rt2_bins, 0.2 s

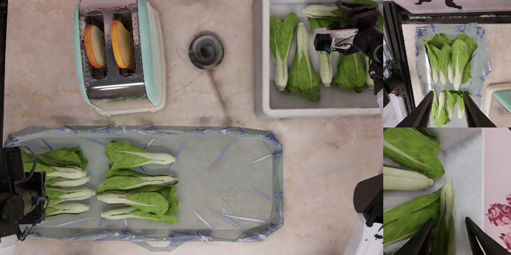R 673 -320 82, 70 40 -59, 64 0 77, 60. L 255 374 174, -1 20 -98, 100 1 -1, 56. Camera 366 10 953, 4 3 -100, 0 -100 -3

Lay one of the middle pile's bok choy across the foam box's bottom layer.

0 110 128 145 129 132 127 90 128 128 128 128 128 128 105
